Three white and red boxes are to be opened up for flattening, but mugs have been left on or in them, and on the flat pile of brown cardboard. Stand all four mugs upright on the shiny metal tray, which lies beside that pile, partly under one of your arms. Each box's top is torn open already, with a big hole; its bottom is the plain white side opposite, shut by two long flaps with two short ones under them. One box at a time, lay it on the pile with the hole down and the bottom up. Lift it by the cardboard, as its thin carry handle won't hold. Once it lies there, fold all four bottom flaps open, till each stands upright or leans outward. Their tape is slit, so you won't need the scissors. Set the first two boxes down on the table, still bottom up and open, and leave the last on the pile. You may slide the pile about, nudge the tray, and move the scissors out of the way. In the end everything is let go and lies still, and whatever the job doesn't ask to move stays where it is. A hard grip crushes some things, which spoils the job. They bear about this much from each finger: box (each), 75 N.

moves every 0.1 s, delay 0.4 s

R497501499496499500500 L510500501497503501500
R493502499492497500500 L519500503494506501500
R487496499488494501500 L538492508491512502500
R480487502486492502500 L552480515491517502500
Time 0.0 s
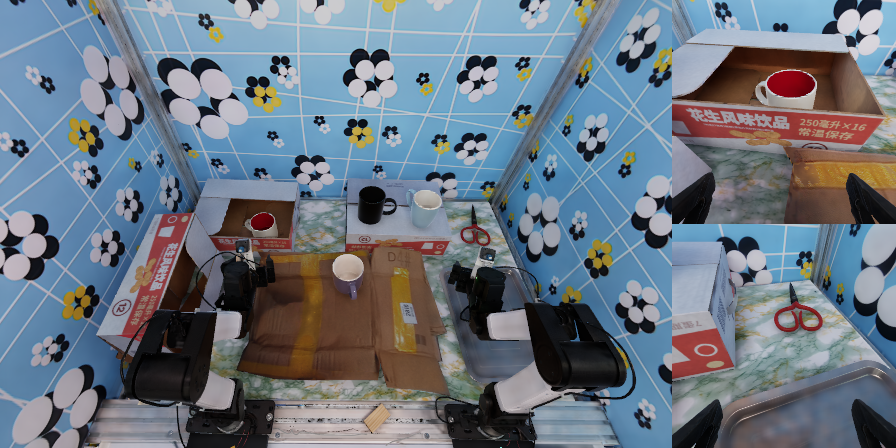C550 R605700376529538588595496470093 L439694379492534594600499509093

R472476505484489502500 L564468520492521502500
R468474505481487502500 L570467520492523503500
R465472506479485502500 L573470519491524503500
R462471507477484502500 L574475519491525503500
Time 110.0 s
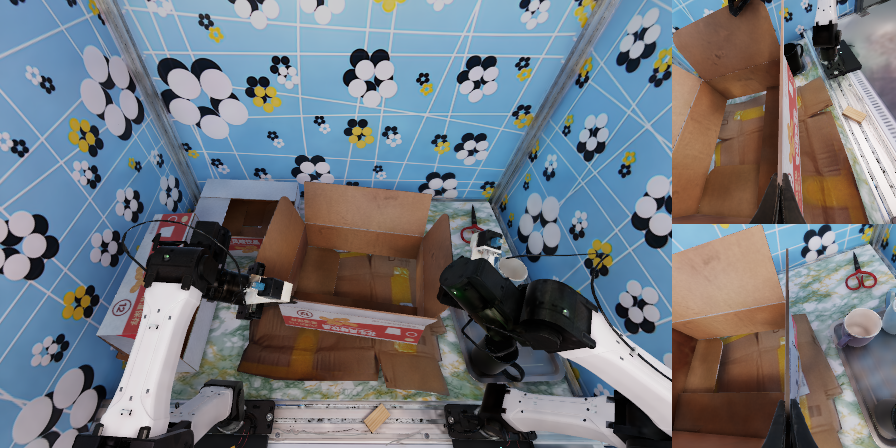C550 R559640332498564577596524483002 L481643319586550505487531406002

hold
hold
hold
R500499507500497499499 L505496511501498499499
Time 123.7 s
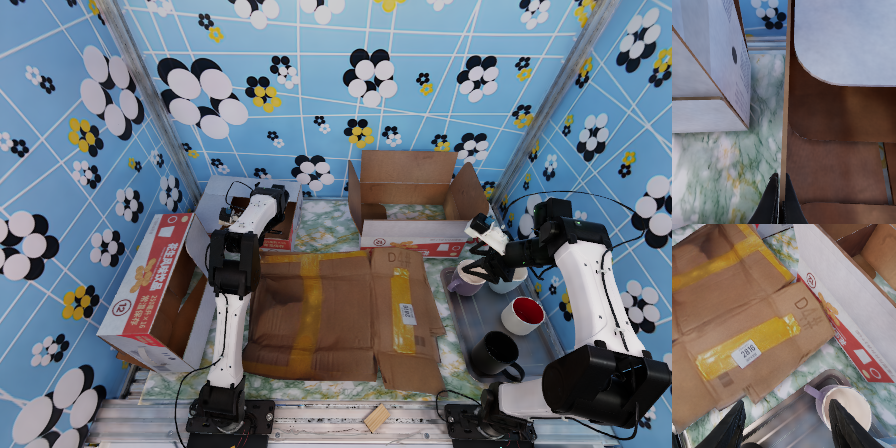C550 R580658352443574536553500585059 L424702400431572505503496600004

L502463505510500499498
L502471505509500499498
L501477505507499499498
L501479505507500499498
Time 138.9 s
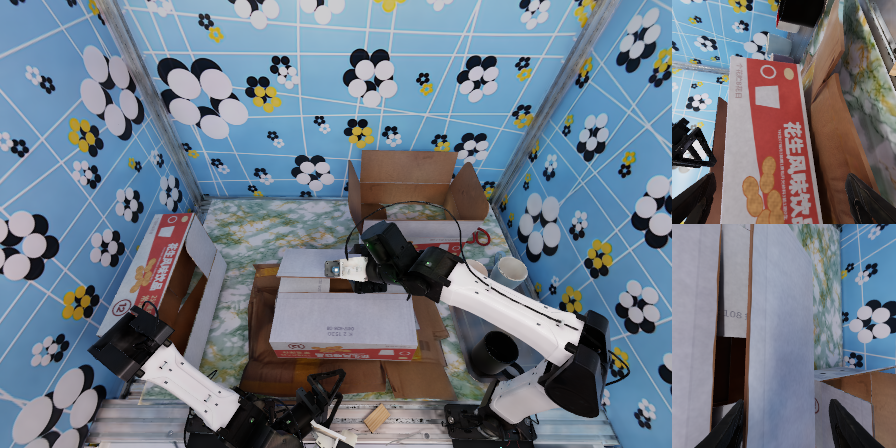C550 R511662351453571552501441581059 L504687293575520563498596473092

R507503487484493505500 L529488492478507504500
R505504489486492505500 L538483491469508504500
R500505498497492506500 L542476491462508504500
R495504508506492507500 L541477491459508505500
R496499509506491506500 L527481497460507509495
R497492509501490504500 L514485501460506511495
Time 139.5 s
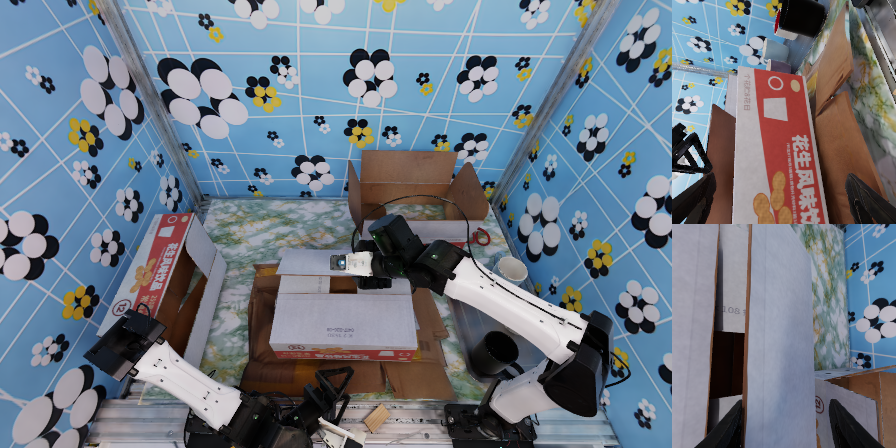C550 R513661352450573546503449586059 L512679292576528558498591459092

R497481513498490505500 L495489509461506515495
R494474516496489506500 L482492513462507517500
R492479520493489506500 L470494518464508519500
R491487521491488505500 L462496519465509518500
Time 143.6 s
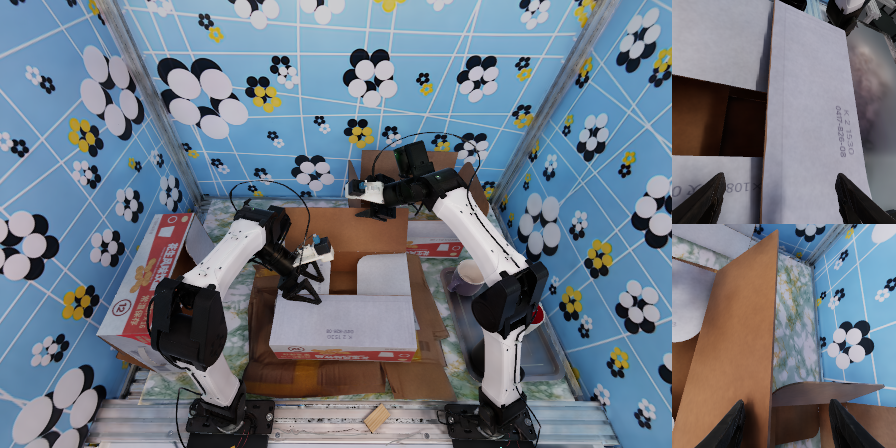C550 R515647390432563538502450586059 L495672337572561467497456410078

R519496488497537506507 L502499483498500499500
R517503490493542511507 L498487478494501504500
R516509490490545514508 L497476480495501505500
R516513488488546516505 L496466483499501504500
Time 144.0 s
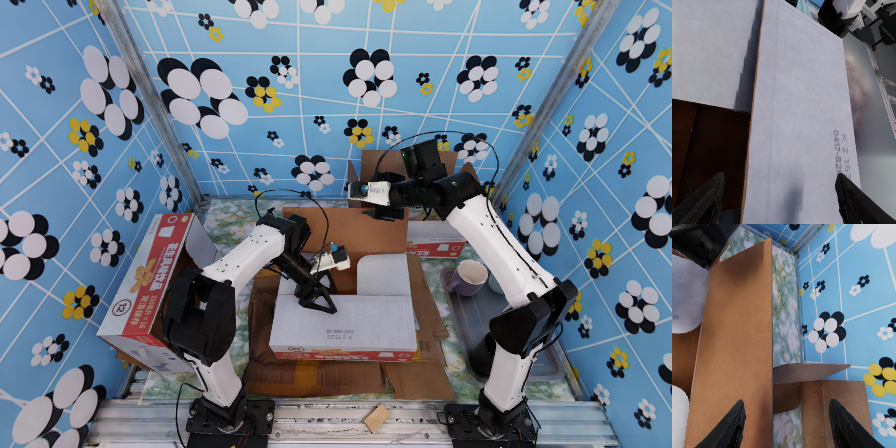C550 R519637383440562552507440580059 L501676334572558462496449414078

R518515487488546516507 L498459488512499503500
R519516485488547516505 L499458488521498502500
R520517484488547516507 L499459483530496502488
R521519481487547515505 L499460481537495502488
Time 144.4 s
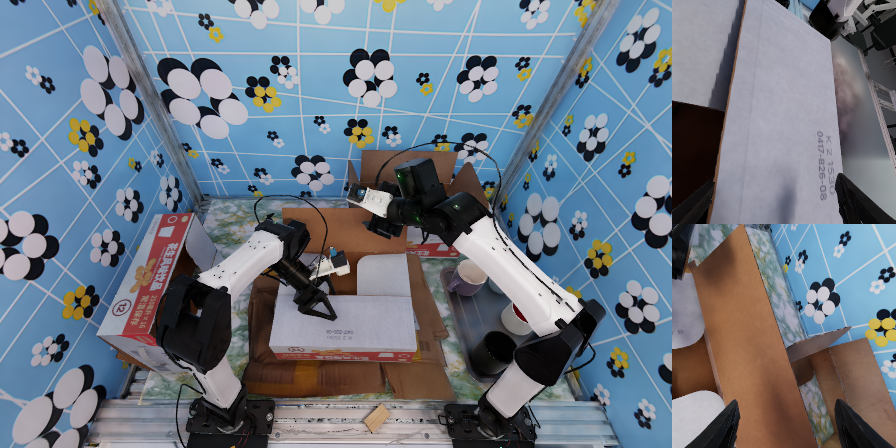C550 R521639374458563565543450575070 L500673330572557460497445416078

R523520479487546513507 L499468476539492502482
R524521478487546512505 L499475475540490502488
R521521478488545510506 L497485477538487502484
R518523479489544508500 L497489483537484500490
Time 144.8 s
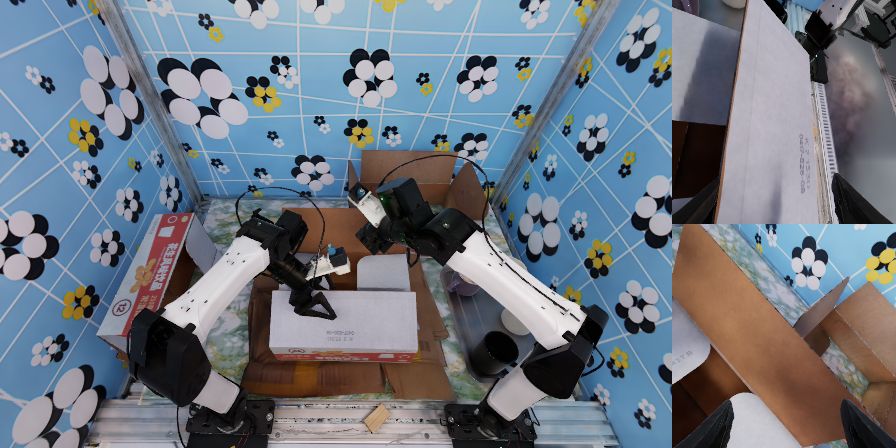C550 R522642367474566571576468557078 L500659323573564477497470405067

R515528479490541504506 L498495489532485499491
R514531478490539501500 L499496493527486498500
R510532479493533496500 L501495494519492497500
R507531481495527491500 L504496492512497496500
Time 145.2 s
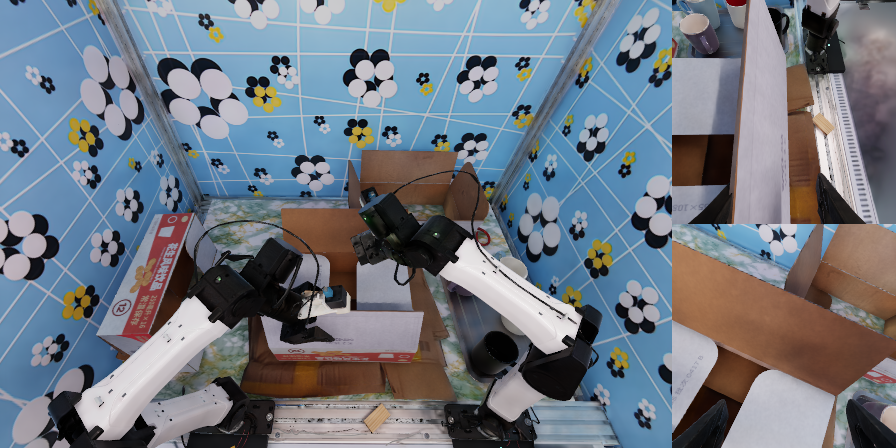C550 R523646359491573568595486527086 L498654307572569502496507400046

R502534483498517483500 L505493500508497495500
R498536486500510477500 L505490506506495494500
R495535489501504477500 L506487509505495494500
R493531492501501480500 L506486508504495493500
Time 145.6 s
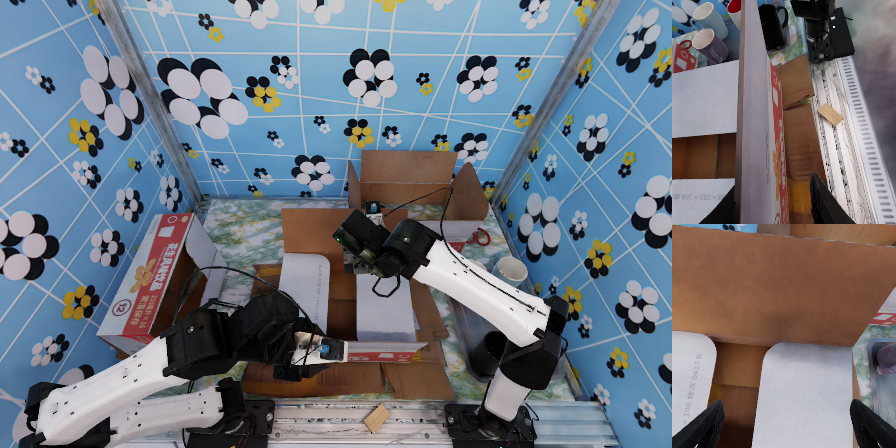C550 R521655352507580560600491500090 L497657297571569513493526404042

R500517497502501485500 L506486507504496493500
R507506502503501489500 L506486507504496493500
R511499505503502491500 L506487506503497494500
R512499505503502492500 L505491505502498495500
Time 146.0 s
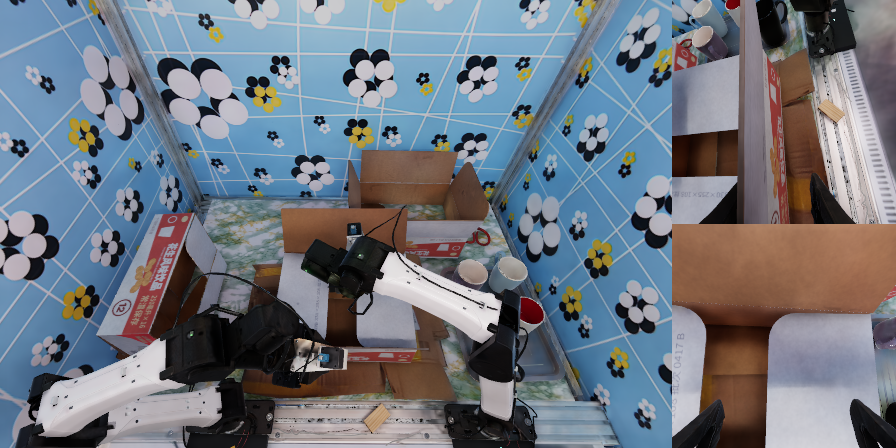C550 R515667346521580557597476497090 L497658297570570515493527404042

R512499505503502492500 L503494503501499497500
R512501505503502491500 L501496501
R510502504502501492500
R507502503502501494500
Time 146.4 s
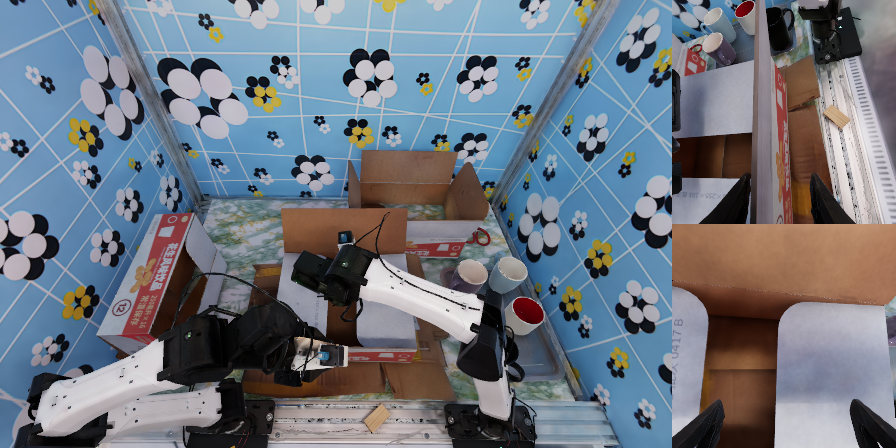C550 R514668345523579557597475497090 L498655298573566518497530405042

R504501502501500497500
R502500501
hold
hold
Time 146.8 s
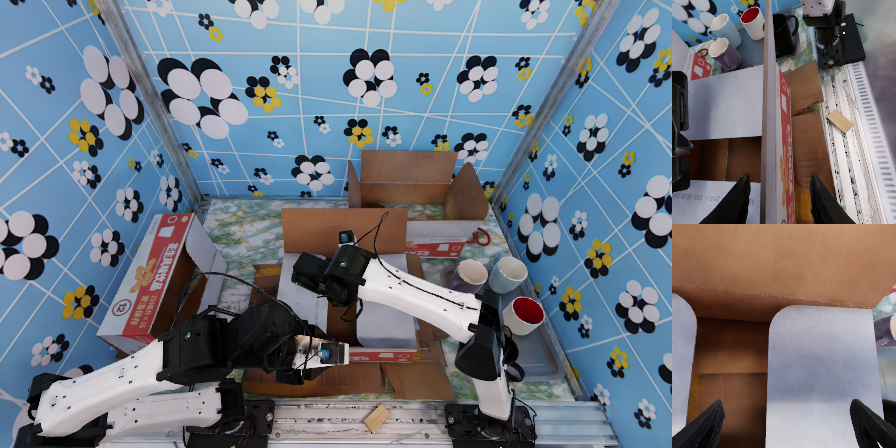C550 R516668346528576558595468496090 L498654299574564519498530405042

hold
R504508500501500495500
R508515500503500490500
R511525500503500488500
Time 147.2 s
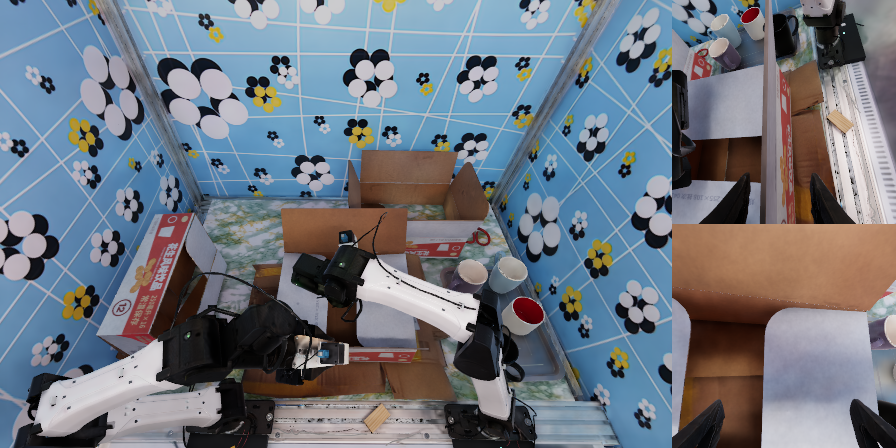C550 R516668347529575559594467495090 L498654299574564519498530405042

R510531500503500489500
R508534501503499495500 L495492500500495502500
R506534502503498502500 L490484501499491504500
R516515500501498503500 L486472501498487504500
R525490499501499503500 L483469504498483505500
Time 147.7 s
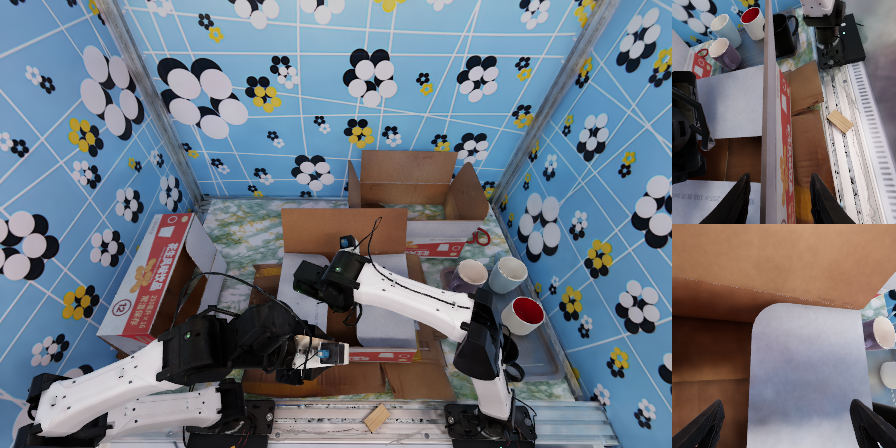C550 R521674346538571559590456494090 L498654299574564519498530405042

R519472495498500505500 L479476511497479505504
R517463493497501502500 L475485518496476505500
R509460494498499507500 L465496530495468505513
R505457496499498513500 L457500538494462505511
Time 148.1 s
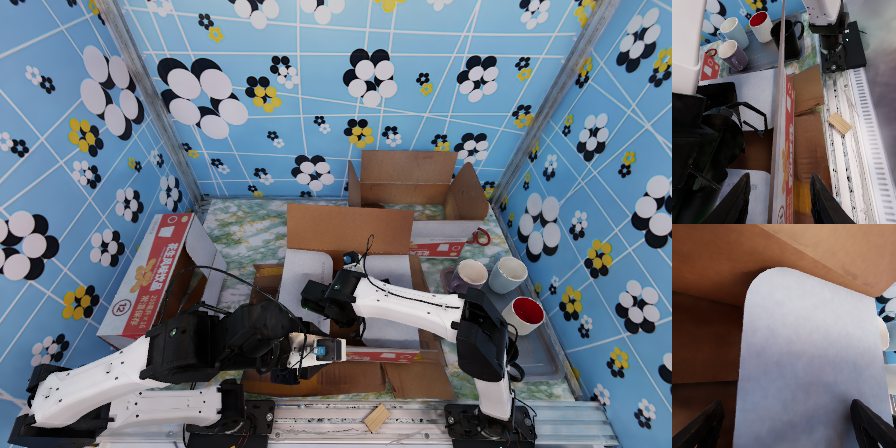C550 R527682346542567561586450495090 L496644298573564524504530405042

R508454496501497521489 L457503545494459504517
R510451497502496527489 L460502546494458503511
R516453497503495530481 L470506549495458501516
R521460497503495530487 L479508553495458500510
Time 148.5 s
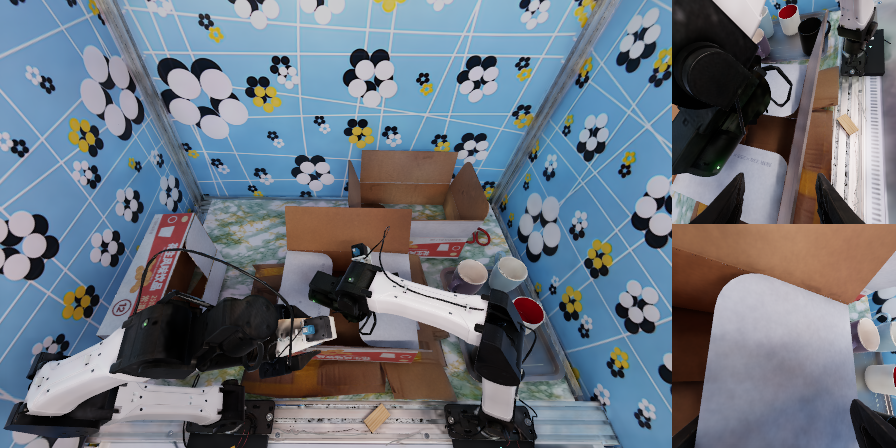C550 R529673346538568562589455495090 L488638303565566539528526408056

R524470497503493529481 L488515559496457499515
R524476498503492529487 L496518563497456498509
R523482498504491530482 L505525559498457497511
R521485498505490531489 L509532555498457497507
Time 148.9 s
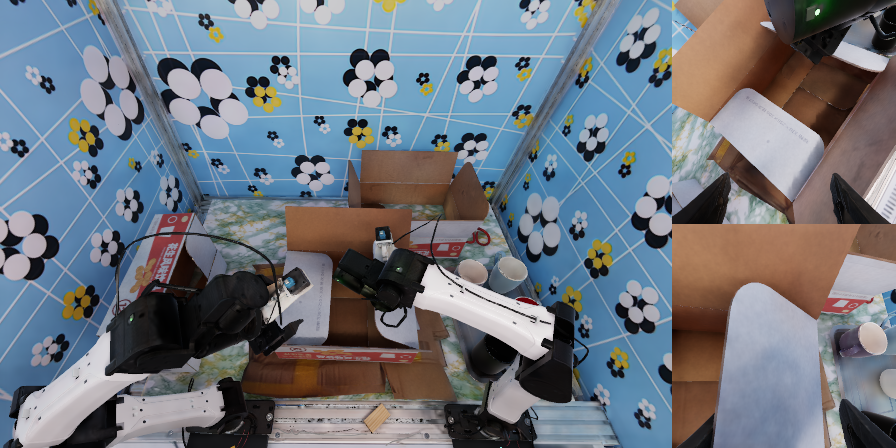C550 R535659345521572566597477494071 L478637316546568557562522424073

R516491498504492525489 L519543544499459496505
R514494498504494519490 L526551536500460495500
R509490495501497510490 L531555525500466496500
R509485491499499503490 L533555517500471498500
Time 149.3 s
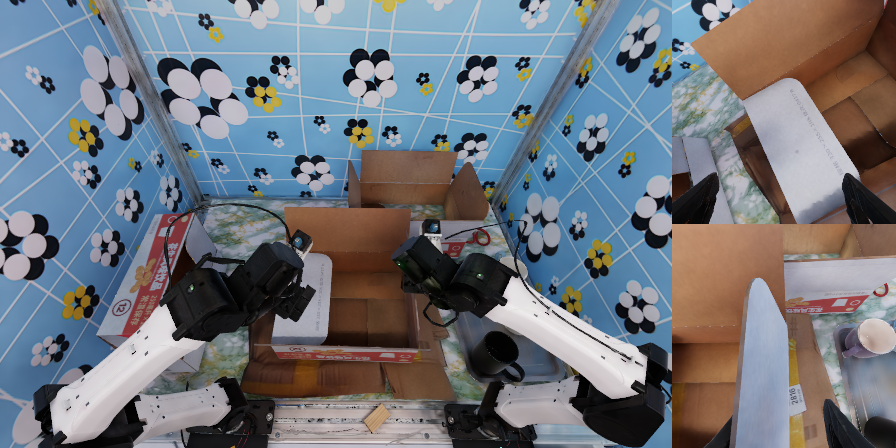C550 R551652344500572569600506494050 L478645335515573567589519459091

R507471487498499501490 L521548512501479505500
R507460483498500500490 L508542508502487513500
R501458486501497502490 L496534506503493515500
R495461488504494503490 L488531505504498516500
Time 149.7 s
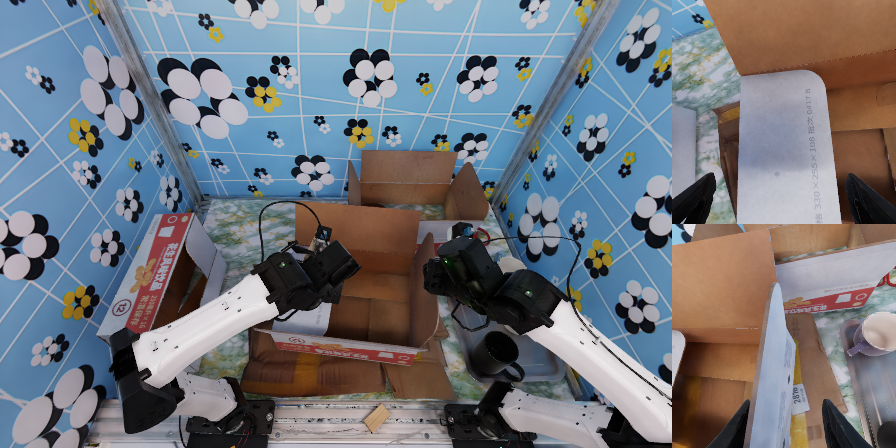C550 R557651343492571570598517494049 L490662345493576564598518489092

R489471487508486502504 L484535505503500512500
R480475486511478501500 L484538506502501507500
R474480479514468499500 L473525502499502508500
R470482474516461499500 L460519495494502512500
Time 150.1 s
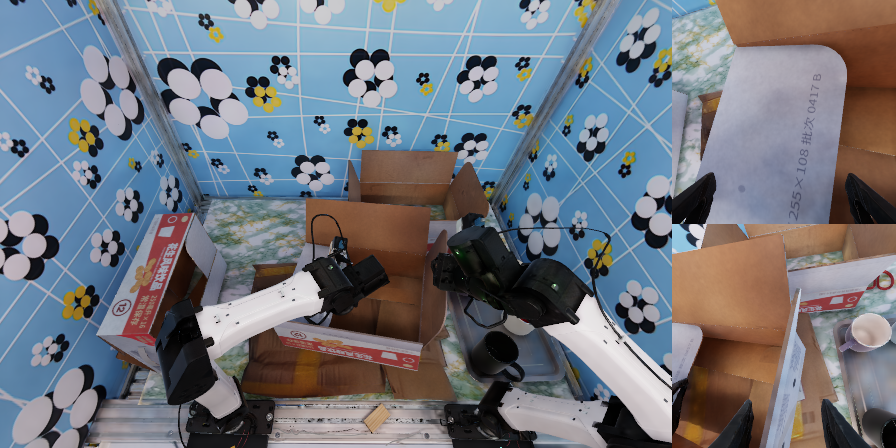C550 R559640339491572569599516496039 L493674347481575563596526498092

R500500500500500500500 L500500500500500500500
R500500500500500500500 L500500500500500500500
R500499504499503501500 L504502499
R495499498501497502500 L498504499
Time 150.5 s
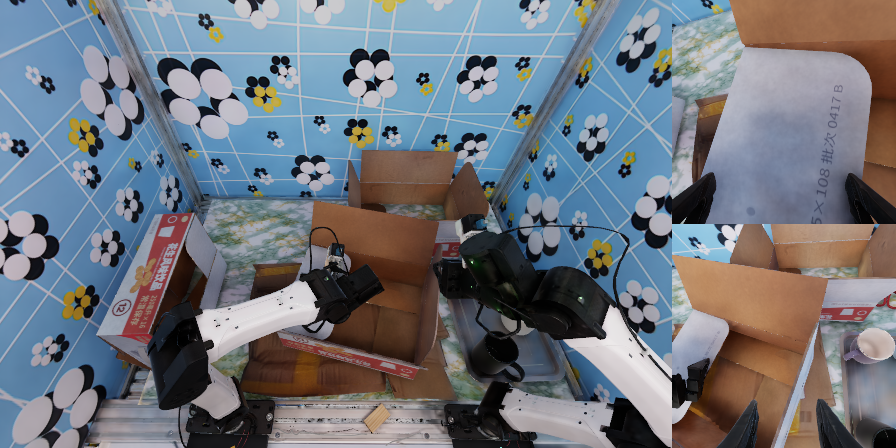C550 R555636333478567571598511519040 L491677348484571568597523499092

R497493497503497504500 L497505498
R496492497503497505500 L496505498
R495493498502497504500 L496505498
R494494498502497504500 L496505498498500503500
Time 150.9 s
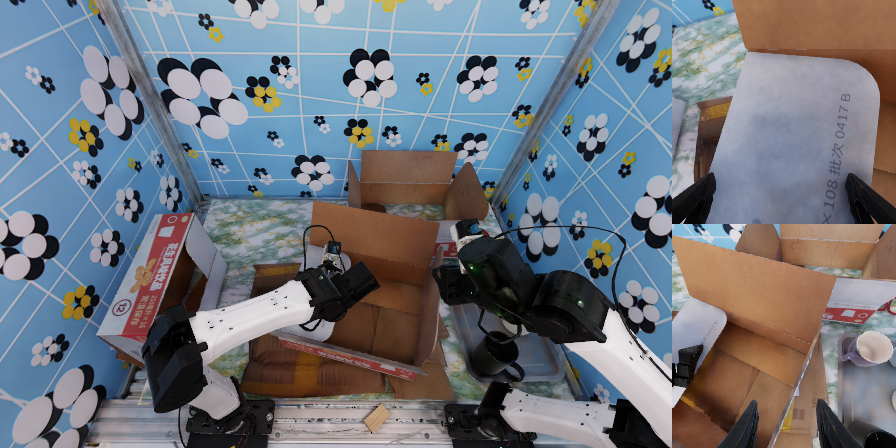C550 R556638333483569570598507517040 L491676349484571569598522499092

R494495499502498504500 L496505498498500503500
R495495499502498504500 L496505498
R496496500501498503500 L497505498
R496498501 L498504498
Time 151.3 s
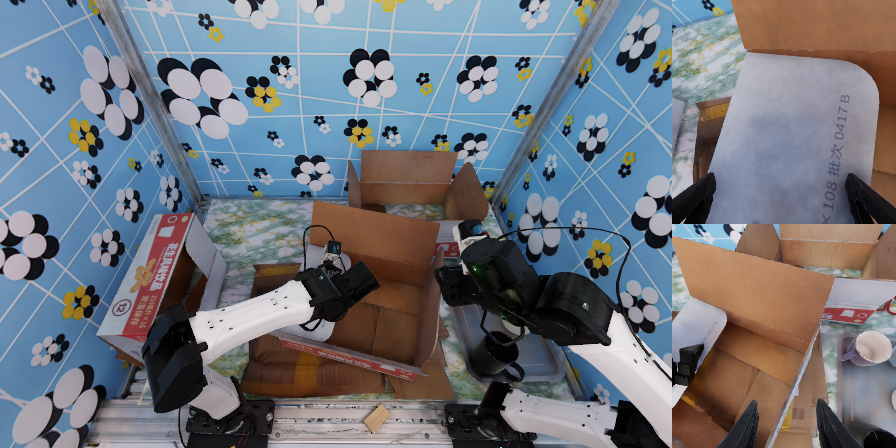C550 R557638333482568571598508517040 L491676349484571569598522500092

R497500501 L498504498
R498500501 L498504499
L499503499
L499503499
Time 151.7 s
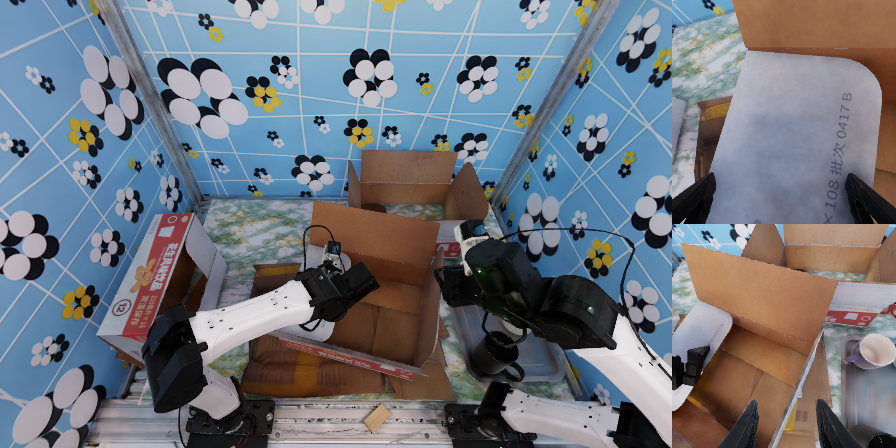C550 R556636332479567572598511519040 L491677349484571568597523499092

L499502499
L499502500
L499502500
L499502499
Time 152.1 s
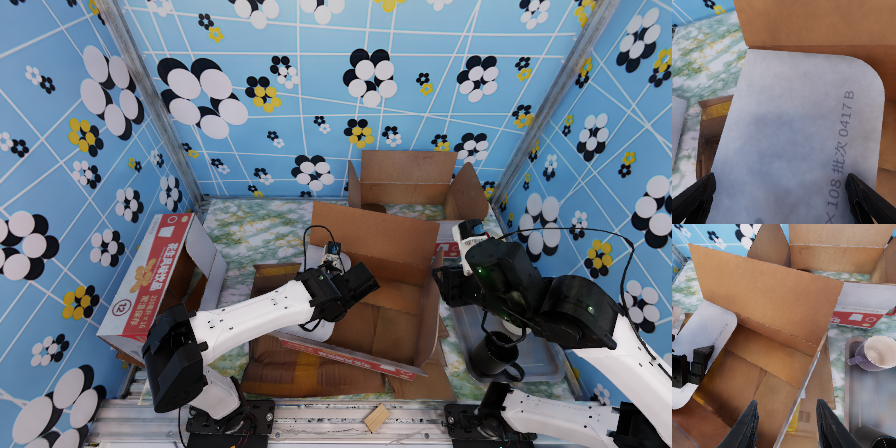C550 R555636332477567571597511521040 L491677349483571568597524499092

hold
hold
R505501500500510502506 L499496499499503504500
R510503500500519504506 L499490498497506507500
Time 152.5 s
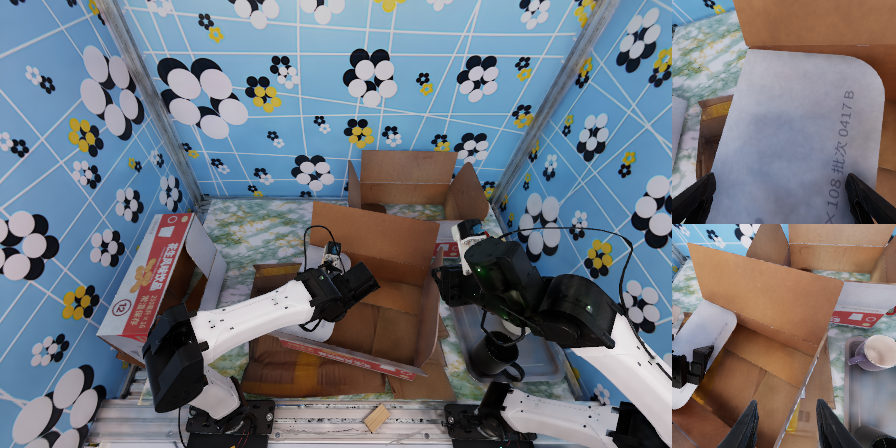C550 R555637332478567571597511520040 L491677349483571568597524499092

R517505498500532507512 L510490498497511510500
R524508496500542509509 L520491498496515512500
R522509496499540508510 L528495497496517512500
R518509497500535507506 L532498497496517511500
R511510499502522505500 L526505500498513505500
R504513501503510503500 L519512503500509500500
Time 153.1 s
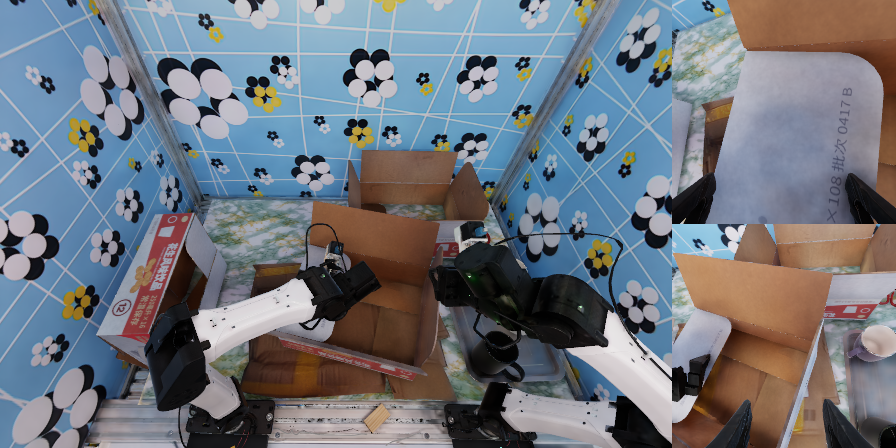C550 R555639332488568573599516501054 L492676349481572567595531493092

R507519501502505500500 L508513508503505495500
R508523500502502497500 L503516510504503492500
R508514500502502498500 L490503510503503494500
R506505500503502499500 L479490510501502496500
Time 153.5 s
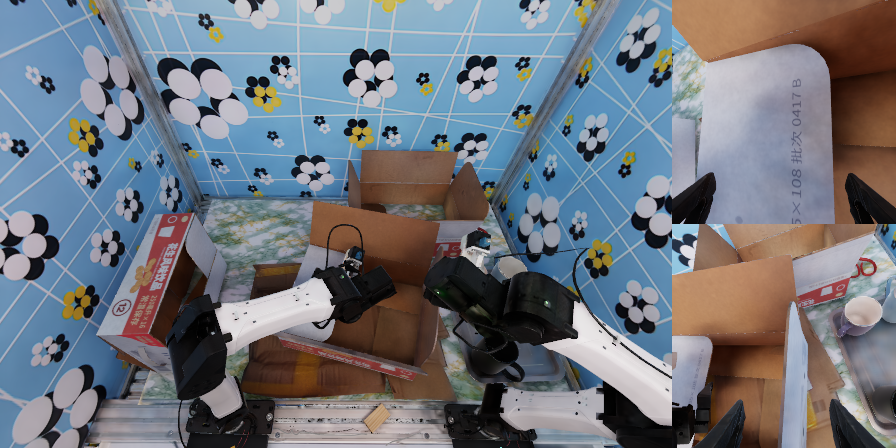C550 R556643331501569572595521478060 L498680347482573566589541478092

R504498501503502500500 L476479505498500498500
R505498501503502499500 L480469500497499500500
R506499500502502498500 L492458498498501492500
R507499500502502498500 L497449501499503484500
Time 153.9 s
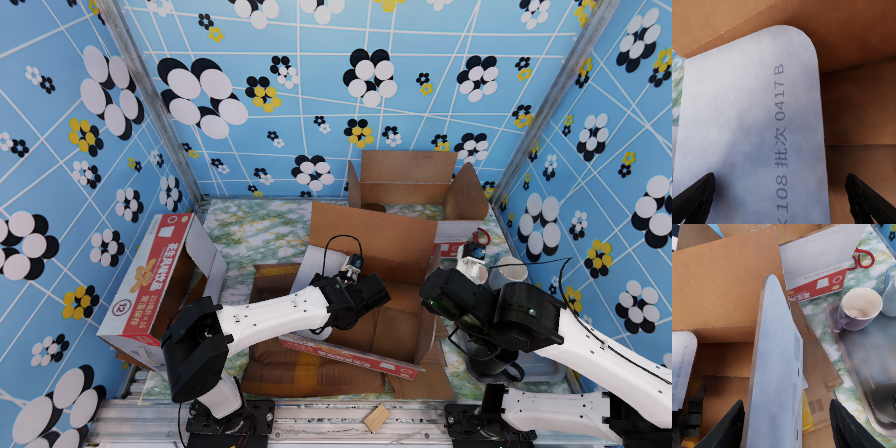C550 R557650331502570572596520478060 L495684349485572568588541476092

R507499500502502498500 L494446504500504477493
R506499500 L492445506500505473493
R504500500 L488448507500505472488
R502501499 L486451509501506472492
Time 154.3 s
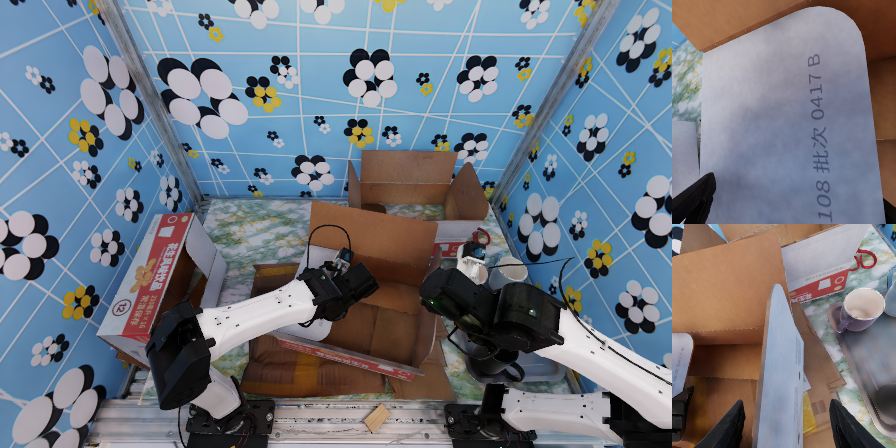C550 R557649331502569572595520478060 L490678348487576564589537474092

R504502499500499501500 L482456509502507472489
R506503498501499502500 L480460510502507472493
R508502497501498504500 L479467510503508472489
R507500498501498505500 L480473510504509472493
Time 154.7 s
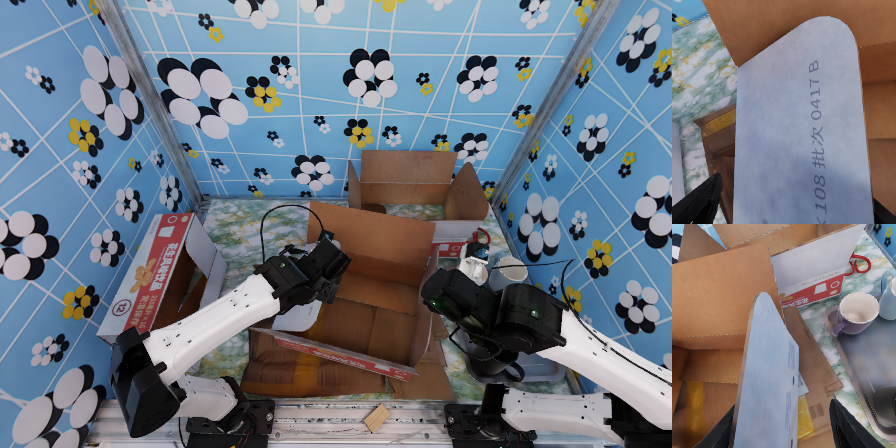C550 R558649331504568574595520477060 L485667350507579561596512473079

R506501499501498504500 L481479510505509474491
R505503499500497504500 L480483511506508477494
R505504498500497504500 L481489511506503485495
R506504498500497505500 L479494510506499492500
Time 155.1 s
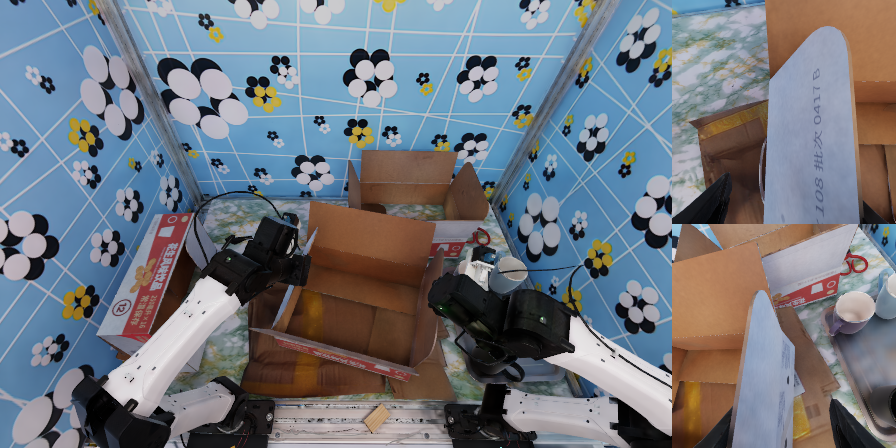C550 R562650330503566575595522476060 L473660353527576559596486475066

R500503498500497504500 L489493507506500496500
R495502499499497503500 L495492505506501499500
R491501500498496502500 L501491504506502500500
R491501501498496502500 L502491504506502500500
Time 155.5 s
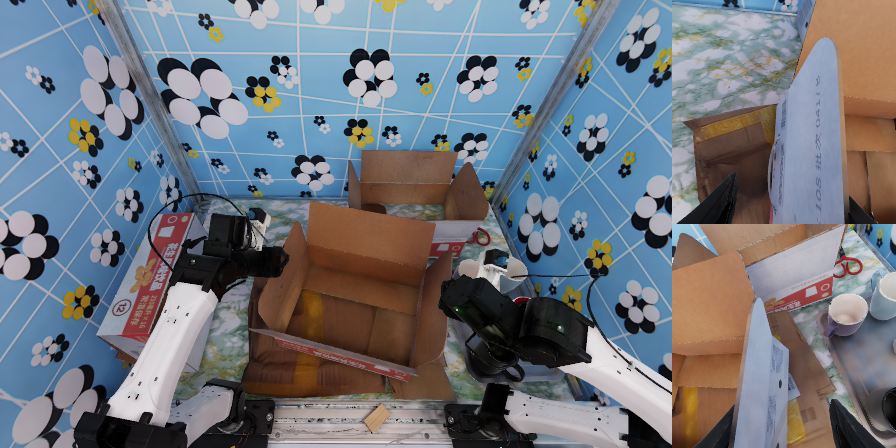C550 R567651330502565576594525476060 L463659356538571560592469479059

R491501501498496502500 L501491504506502500500
R491500501498496502500 L501491504506502500500
R493500501499497502500 L501492503505502500500
R495500500 L501492502504501500500
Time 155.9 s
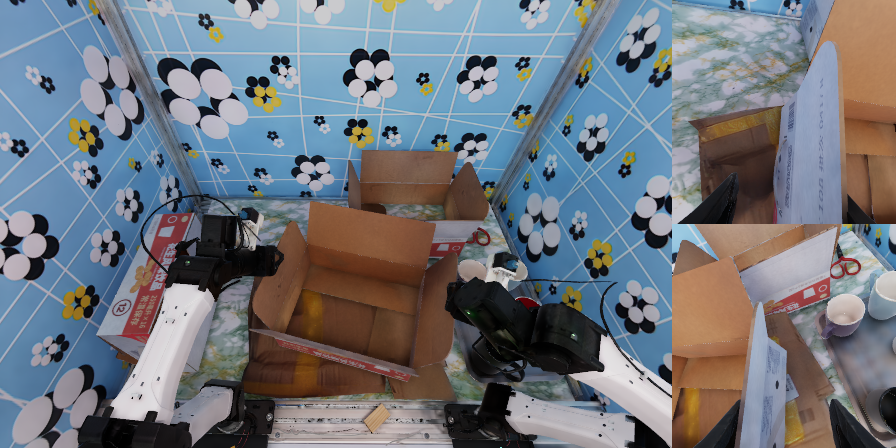C550 R568650329501564577593527476060 L462660357538570560592468480059

R497499500 L500493502503500500500
L500494502
L500495501
L500495501
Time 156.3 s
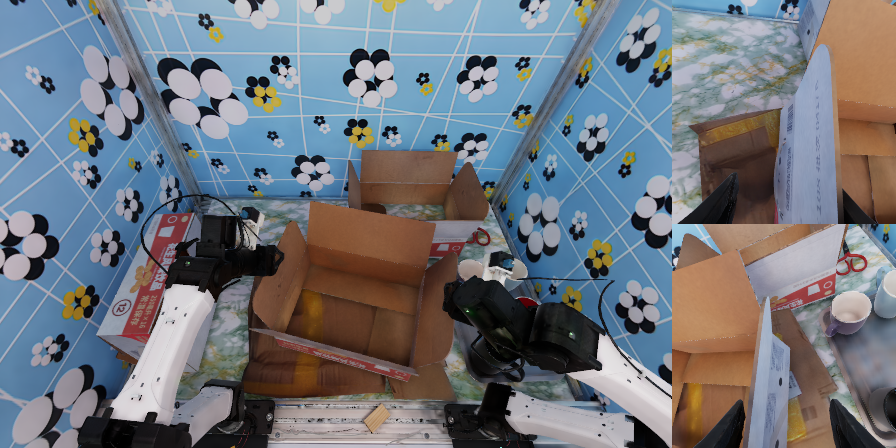C550 R566651329498565576593528478060 L462659357539569561592469477059

L500496501
L500497501
L500497501
L500498501
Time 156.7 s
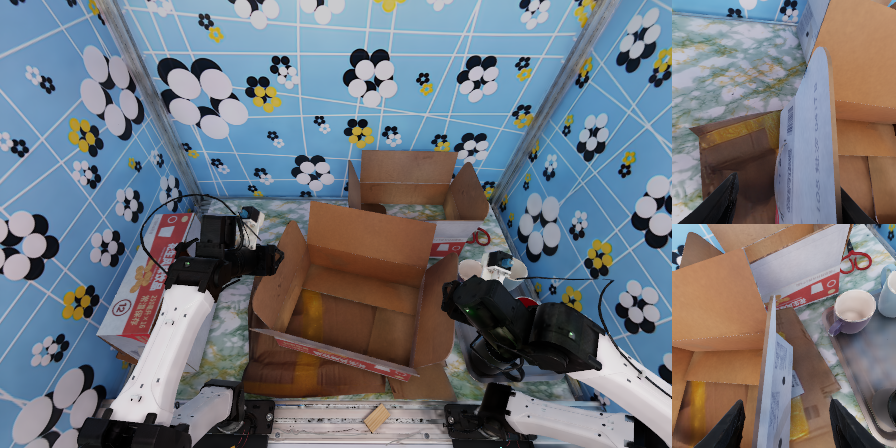C550 R566651329497565576593529479060 L462658357539568562592469477059

L500498500
L500498500
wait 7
R505492496499502498500 L500497494502500501495
R509483491498503497500 L500496488503499502495
R512468486498503496500 L501495482504499503492
R514460484498504495500 L503499477503499504495
R508465484501501495500 L504505477501500503493
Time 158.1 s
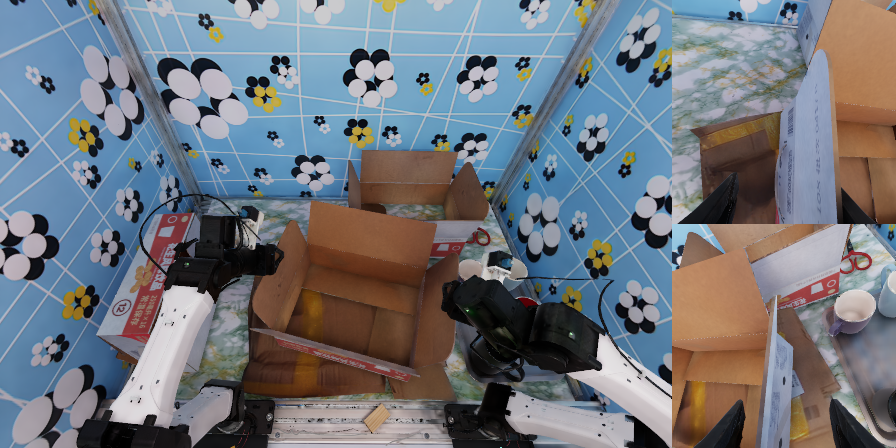C550 R566651329498565576593528478060 L462658357538568563592469477057

R502472486503498495500 L505509479500501503500
R488485481508489492500 L503512486498501502500
R477488478512483491500 L501514493496500502500
R465493471514475489500 L499515497495499502500
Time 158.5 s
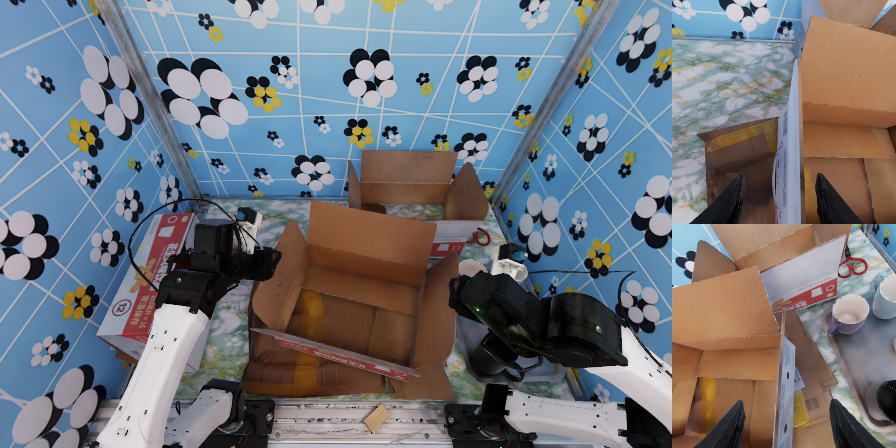C550 R566637325496565576593529479060 L463652351537561570593474474048

R460495470515472489500 L499515498495500501500
R457497468516468488500 L500515498495500501500
R454499467517465487500 L500515499495500501500
R454500468518462486500 L500512498496500501500
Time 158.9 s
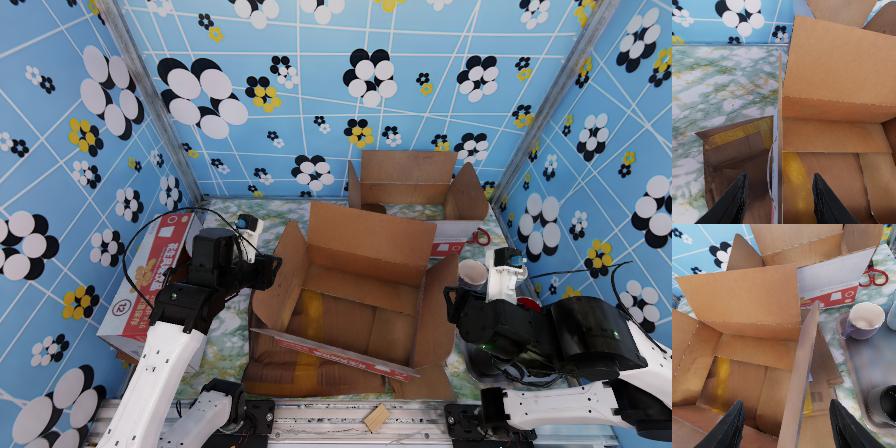C550 R556634316482560578597524504060 L464651348537560571593475472046

R454500469518460487500 L500507499
R459500471518458488500 L500503499
R462500471518456489500
R466504470517454488500
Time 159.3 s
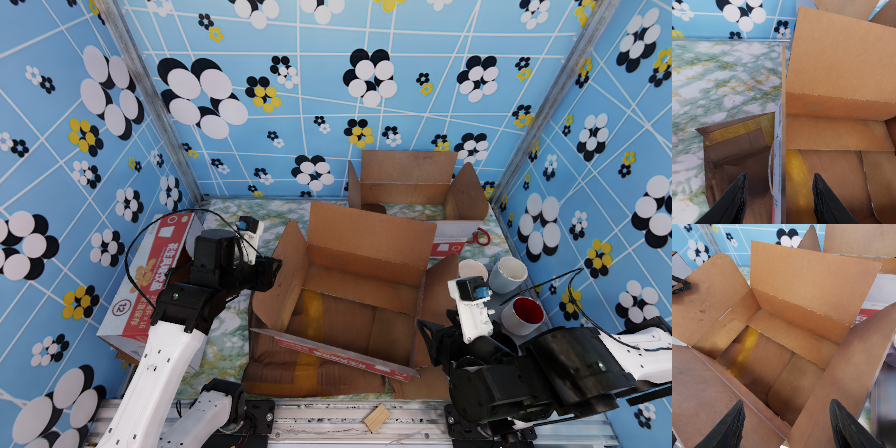C550 R543635305462555575592511538060 L464653348537562570593475473046

R468508469516452488500
R473511471514455488500
R477512474513458490500
R484510482508471493500
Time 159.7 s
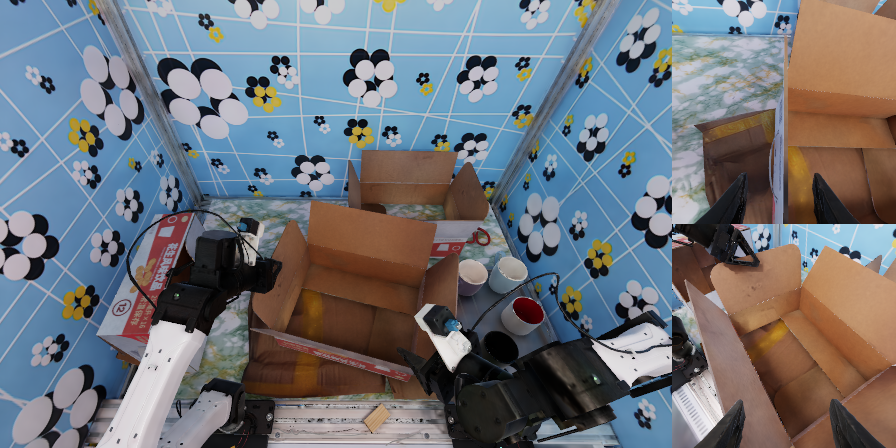C550 R532637297439549562566489574060 L464654348537563569593475473046

R490509491504483495500
R493504494501490498500
R495502495500494500500
R495501494499495501500
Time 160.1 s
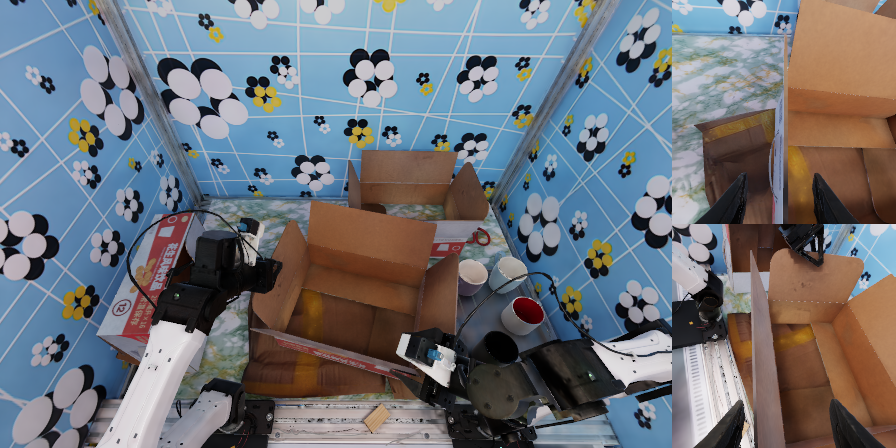C550 R527643292427552544535473590060 L464654348537563569593475473046

R495500494499496501500
R496500494498496502500
R496499495498497502500
R496500496499497502500
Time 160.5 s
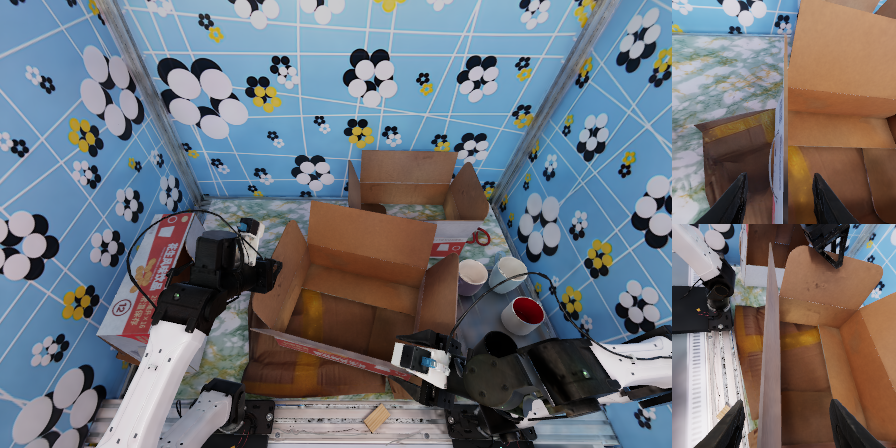C550 R527644292426553541529470591060 L464654348537563569593475473046

R497499498
hold
hold
hold
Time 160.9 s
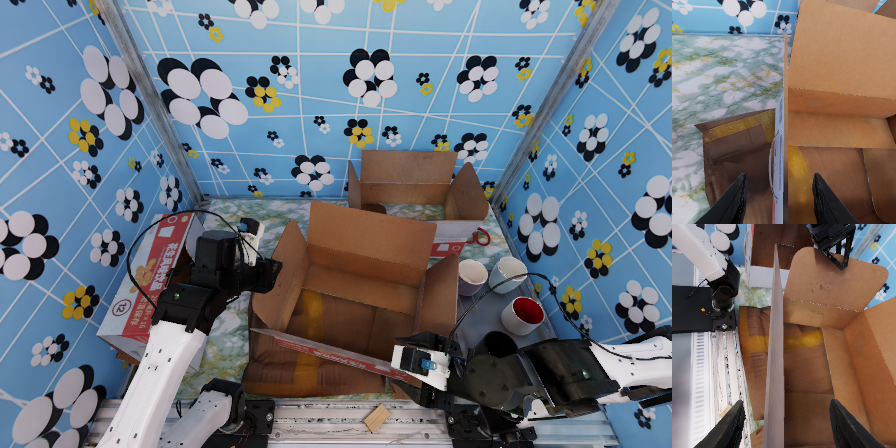C550 R526644291425553539527471592060 L464654348537563569593475473046

hold
hold
R499502500501502499483 L501501500499501500495
R498503500502502500483 L501501500499501499495
